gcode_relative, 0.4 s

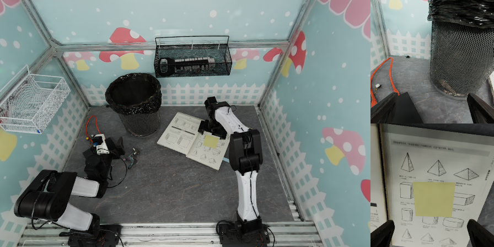R 450 -211 77, 13 -2 -99, -33 -95 -3, 93. L 374 290 143, 100 2 -7, 3 -99 10, 93. Camera -115 -62 882, 63 -1 -78, -1 -100 0

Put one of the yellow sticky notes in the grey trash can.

T1 G91 G1 X2.6 Y-0.1 Z-8.8 A0.1 B0.2 C0.0 S93.6
T2 G91 G1 X0.0 Y0.0 Z0.0 A0.0 B0.0 C0.0 S93.5
